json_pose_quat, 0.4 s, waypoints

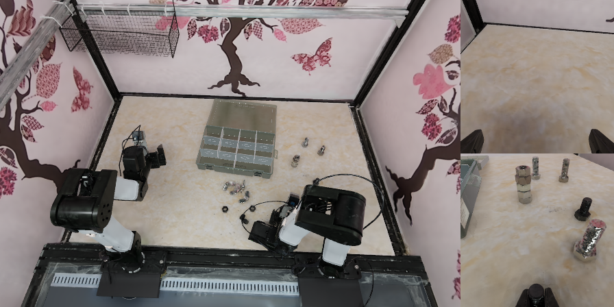R 203 -208 24, 89 -32 -34, -33 -94 1, 11. L 387 321 93, 91 10 -39, 12 -99 1, 88. Camera -161 0 897, 55 1 -83, 3 -100 0
{"right": {"position": [0.203, -0.208, 0.024], "rotation": [0.102, 0.807, -0.133, 0.567], "gripper": 0.011}, "left": {"position": [0.387, 0.321, 0.093], "rotation": [0.027, -0.833, -0.054, -0.550], "gripper": 0.088}}

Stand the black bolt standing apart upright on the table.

{"right": {"rotation": [0.099, 0.806, -0.135, 0.568], "gripper": 0.010}, "left": {"rotation": [0.027, -0.833, -0.054, -0.551]}}
